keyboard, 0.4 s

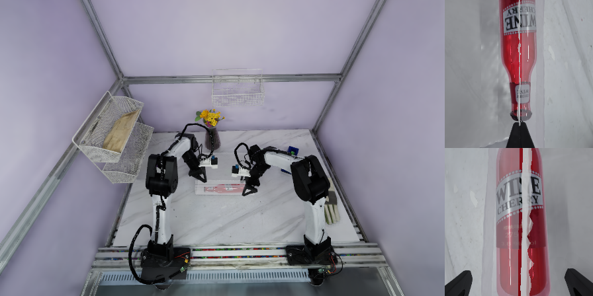R 99 850 452, -52 80 -28, -2 32 95, 93. L -100 811 473, 45 80 -39, -1 -43 -90, 1. Camera 888, -1 76 65, 100 1 0

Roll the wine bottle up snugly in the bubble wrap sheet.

R> s3 L> f6 w1 x1
